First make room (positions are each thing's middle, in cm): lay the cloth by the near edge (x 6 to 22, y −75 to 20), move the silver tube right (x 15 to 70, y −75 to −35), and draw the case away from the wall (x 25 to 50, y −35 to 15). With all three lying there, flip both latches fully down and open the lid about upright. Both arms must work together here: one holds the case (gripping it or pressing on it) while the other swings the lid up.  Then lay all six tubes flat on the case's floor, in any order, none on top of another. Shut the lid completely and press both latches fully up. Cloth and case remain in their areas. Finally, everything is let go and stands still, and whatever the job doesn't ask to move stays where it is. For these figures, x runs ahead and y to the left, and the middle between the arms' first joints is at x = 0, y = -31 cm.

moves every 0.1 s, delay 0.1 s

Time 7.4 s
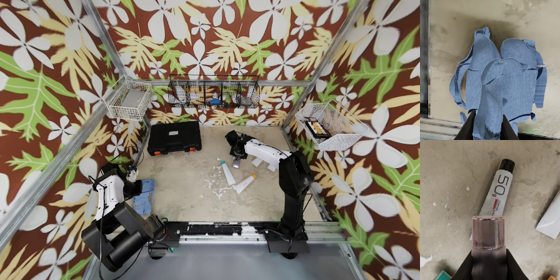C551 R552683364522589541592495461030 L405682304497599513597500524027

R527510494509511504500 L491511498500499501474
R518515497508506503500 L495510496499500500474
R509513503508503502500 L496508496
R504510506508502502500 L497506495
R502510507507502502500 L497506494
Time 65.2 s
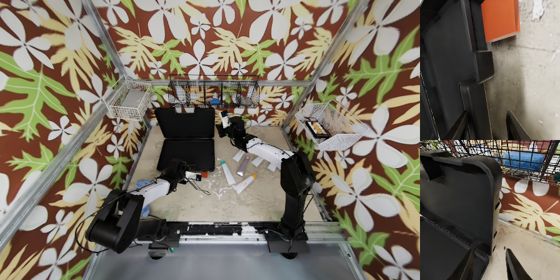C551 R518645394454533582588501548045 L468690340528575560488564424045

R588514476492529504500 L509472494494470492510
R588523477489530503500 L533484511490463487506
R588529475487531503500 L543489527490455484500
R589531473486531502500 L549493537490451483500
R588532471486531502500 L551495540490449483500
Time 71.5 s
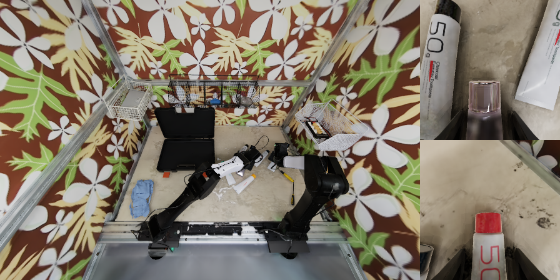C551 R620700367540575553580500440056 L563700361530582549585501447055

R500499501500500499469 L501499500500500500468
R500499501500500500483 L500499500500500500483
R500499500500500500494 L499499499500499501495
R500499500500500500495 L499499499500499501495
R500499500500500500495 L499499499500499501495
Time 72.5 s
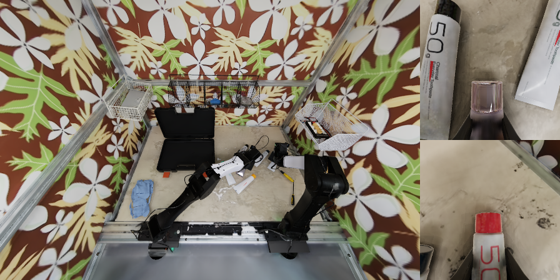C551 R620700367540576552580500440030 L563700361529582549585501447029

R496445480495500500500 L482443487498500503500
R493427485 L480420489500499500500
R491421488501499499500 L481402494503499495500
R467439493500495499500 L467406506506496492500
R445458496499492499500 L450419515507494491500
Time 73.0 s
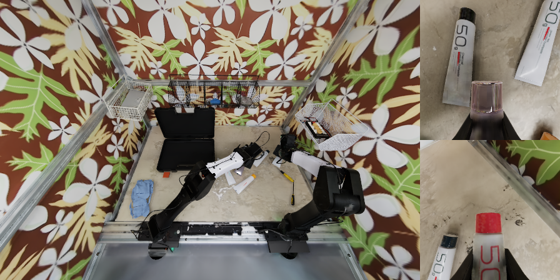C551 R618677365539575553581500441030 L558685357526584547585503447029

R425481501498489500500 L426449521505491494500
R420492503498489500500 L415472526503490496500
R424496505499490500500 L416485524502491497500
R426499508499491499500 L421486520503493497500
R426501509499491499500 L426482518504495496500
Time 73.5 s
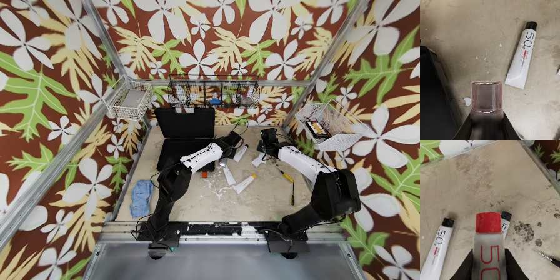C551 R585669369526575560592500460030 L526674365519584551592503461029

R426501509500490498500 L427478518505496495500
R426501509500490498500 L427477519506495494500
R426501510500490498500 L425481519506495495500
R426502511500490498500 L425484517505496496500
R426504510499490498500 L426487517505496496500
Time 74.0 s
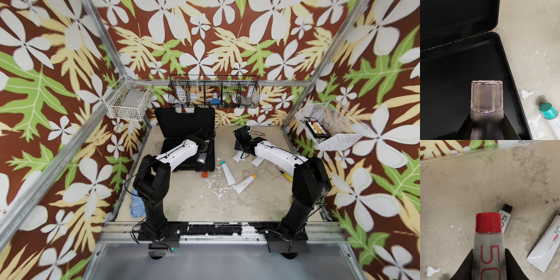C551 R551670375513576564598499480030 L491673373512584553597502475029

R427506509499489497500 L427488516505496497500
R428507509498489497500 L427488516505496497500
R432507508499489497500 L428488516505497497500
R436506509499490497500 L429488516505497497500
R446512508499492498500 L434489516505498498500
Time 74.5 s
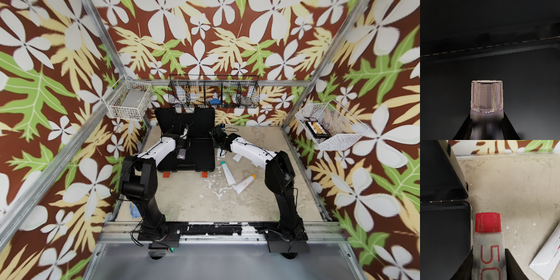C551 R517672381501575566600500498030 L456674380504584554599502489029

R454518509500494498500 L439491518506498498500
R468528507499497498500 L452498521507500499500
R476534507499499498500 L461508521507501499500
R484535506500500499500 L475519517506503499500
R488531505 L484524515506504499500
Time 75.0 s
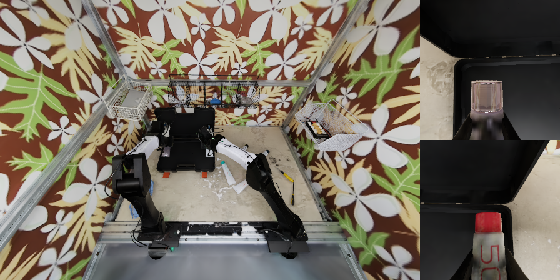C551 R500681386496575566600501505030 L431677385499583555600502498029

R492526503 L492525511506504499500
R493522504503500502500 L497528506504504498500
R494521502503501502500 L500527504504504498500
R497525500 L502525504504503498500
R498523499501501500500 L503522503504503499500
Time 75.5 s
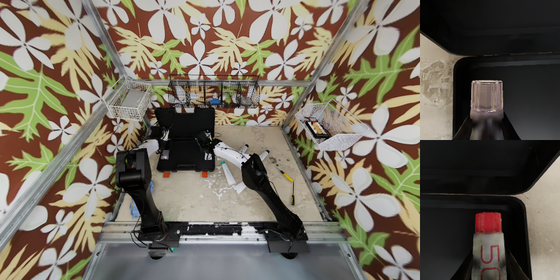C551 R498691387497575566600500506030 L427689387500583556600502497029

R500522498 L503521502504503499500
R500516498 L503517501503502499500
R500511498 L503514500502502498500
R499506499 L503507500502502498500
R499505499 L503502500503502498500
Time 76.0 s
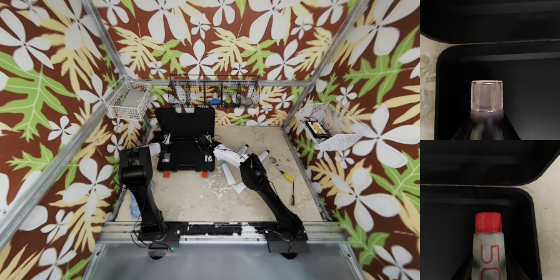C551 R498696387497575566600500506030 L427697387500583555600502497029

R500506498 L503500500503502498500
R500506498 L503500499502502498500
R500506498 L503500499502502498500
R500503499 L503500499502502498500
R501502499 L502499499
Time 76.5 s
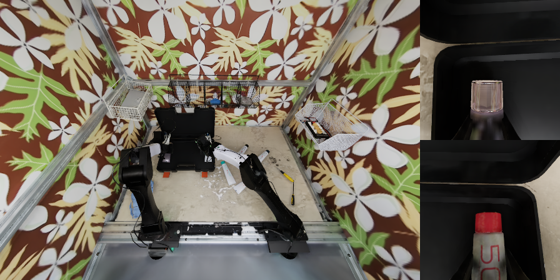C551 R498697387496575566600500506030 L427698387501583556600501496029

R502502500 L501499499
R502501500 L501499498
L501499498
L501499498
L501499498
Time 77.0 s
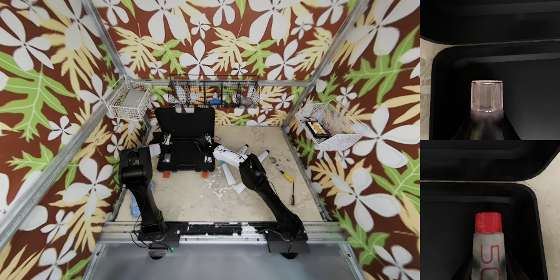C551 R498698386497575566600500505030 L427698387503582558600500495029

L501499498
L501499498
L501499498
L501499498
hold
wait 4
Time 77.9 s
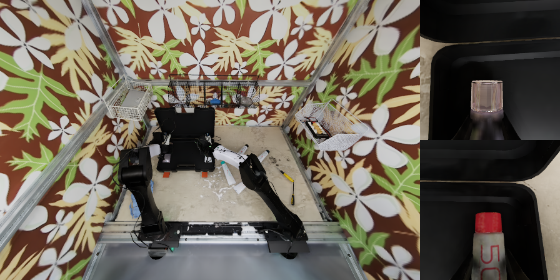C551 R498698386497575567600500505030 L427698387503582558600500495029

R501500500499500499515 L500500499499500500515
R501500499499500499515 L500500498499500500515
R504493496498500498510 L501492497498500500510
R507487492497500497500 L501484496497500500500
R510469489497500497500 L500466496
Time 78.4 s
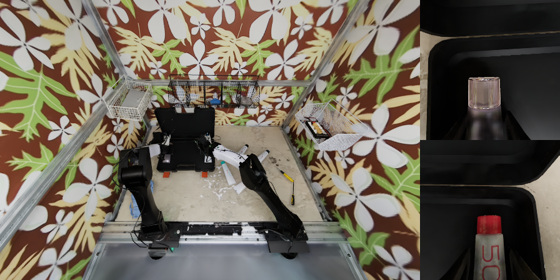C551 R498697386498575566600499505044 L428698385503584555600499495043

R510448489 L499449500499499500500
R512425492503502502512 L504434505502498501512
R514407496507504506512 L509429507503496501512
R535419498510511508507 L533451495502492501507
R556441497510517508500 L554474484499489501500
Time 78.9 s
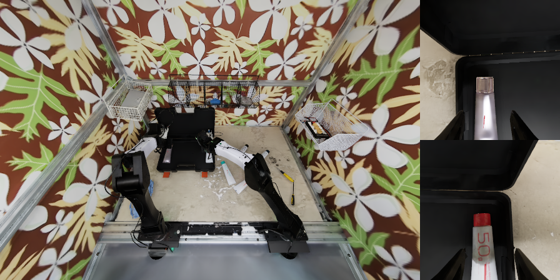C551 R502682384500575566600498503055 L430678385502583556600500496055

R578474492507522505500 L569496472496487500500
R588492495507525504500 L570508467494484500500
R589498495508526504500 L563511466494481500500
R586496494509526505500 L558510467495480501500
R583491494511525506500 L557508468496479501500
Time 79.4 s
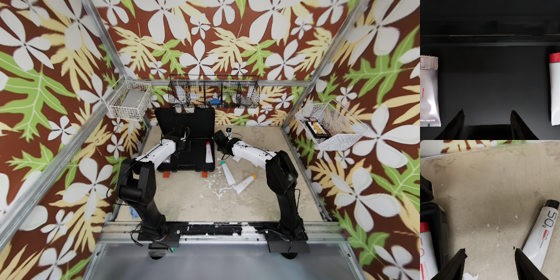C551 R533679378518573565597497476056 L462675373500586550600499501055

R583490494511525506500 L557507468496479502500
R584492494511525506500 L558508469496479502500
R584495493511525505500 L559510473497479503500
R582499491510524504500 L559516474496480504500
R580501489510523503500 L557520471495480505500
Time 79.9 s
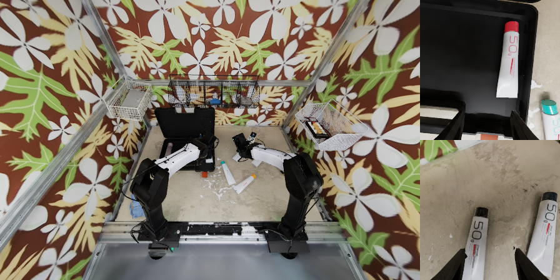C551 R568682374538570561584502446056 L492676358495589545599499514055

R569501490509520503500 L556519472495480505500
R559500490508517502500 L555517473496481505500
R539496493506511502500 L548515480497483505500
R525495494505507501500 L540515484498485505500
R512492496505503501500 L523513493499488505500
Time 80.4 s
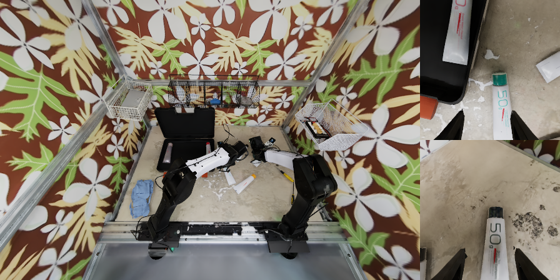C551 R593687370551568553569505428056 L522680347491592538596498527055

R506492497504502500500 L512511499501491504500
R504491497504501500500 L499510503501493505500
R504491497503501500500 L496510504501495505500
R504491497503501500500 L495511505501496506500
R504491497503501500500 L495512505501497506500
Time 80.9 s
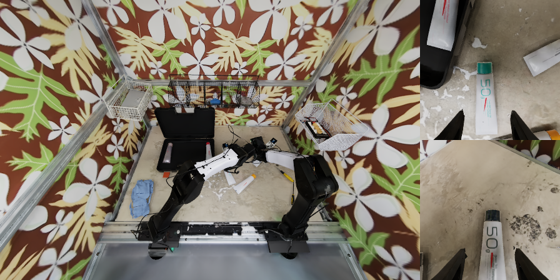C551 R594687369551568553568506427056 L529680345490592537594497533055

R503492497 L495512505501497506500
R503495499 L494512505502498506500
R502499499 L495510504502498505500
R501502499 L496506503501499503500
L498502502
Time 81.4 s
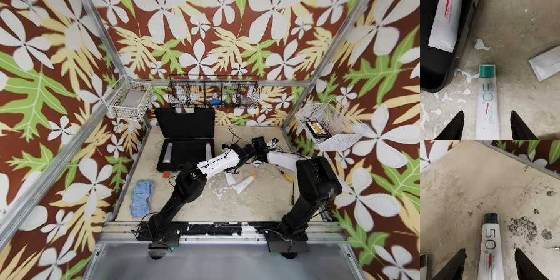C551 R595684369551566554567508426056 L528683346485592537594501535055

hold
hold
hold
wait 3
R501508506501499501500 L502507503501501499500
R503516513503498501500 L505514506502501497500
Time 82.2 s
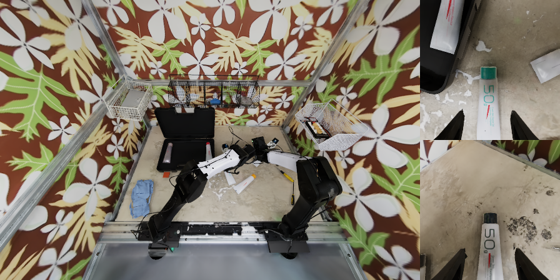C551 R595684369552566555567509426056 L527683346484591538594502535055

R506528515 L504525508502502498500
R507540514 L501535508
R505540510497497500500 L498536508
R502534509497496501500 L496534508500502500500
R500524507497496501500 L497526507
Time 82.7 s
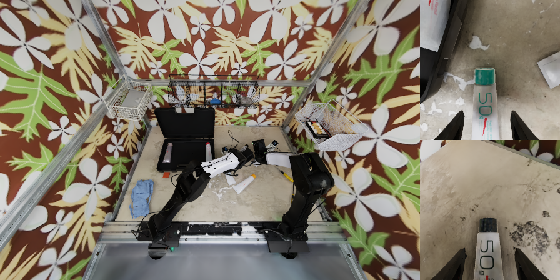C551 R599694372553565555566510425056 L528693347485591538594501535055

R498519505497496501500 L498520507500501500500
R497516502497497501500 L498515504
R497514501496497501500 L497512502
R497513501496497501500 L497508502
R497512501496497501500 L497506501
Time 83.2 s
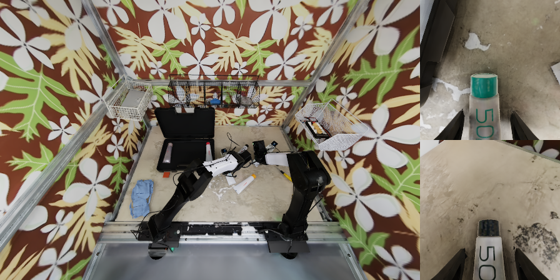C551 R600696373553564556566510426056 L527698348485591538594501535055

R497512501496497501500 L497505501
R497512501497497501500 L496505501
R497509501497497501500 L496505501
R497504502 L496504501
R498500502 L499502501
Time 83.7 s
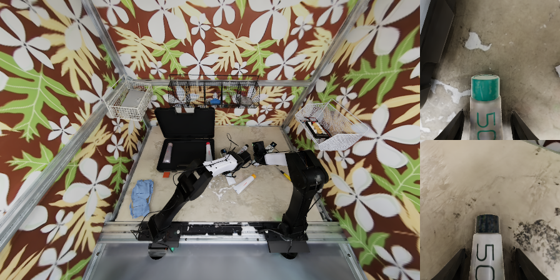C551 R599699373551567554567508427056 L527700348485591538594501534055

R499499502 L500500500
R499499502
R499499502
hold
hold
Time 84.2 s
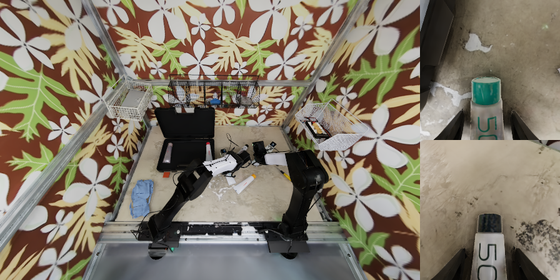C551 R599700373550567555568508427056 L526700349485591538594502534055

hold
hold
R501500500500501500469 L500499499500500500468
R501500500500501500469 L500499500500500500468
R501500500500501500483 L501499500500500500484
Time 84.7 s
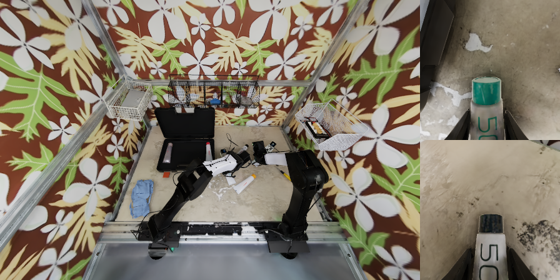C551 R599699374550567555568508428036 L526700349485591538594502534036

R501500499500500499494 L501499500500500500494
R501500499500500499495 L501499500500500500494
R501500499500500499495 L501499500500500500494
R501500498500500499505 L499499499499500500504
R501501497499501499500 L498499498
R502492494497501499500 L496490496498500502500
R502483491495500499500 L493481494497500503500
R502462489494500498500 L491459493496500504500
